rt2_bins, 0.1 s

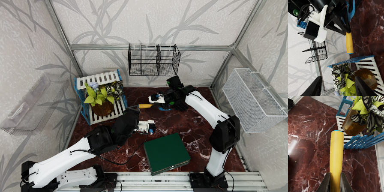R 356 4 240, 4 80 -60, 93 19 32, 18. L 237 96 338, 88 -28 -40, -37 15 -92, 55. Camera -123 59 883, 65 0 -76, 0 -100 1

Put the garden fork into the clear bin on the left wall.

0 128 128 130 129 128 129 255 130 127 127 128 128 129 102
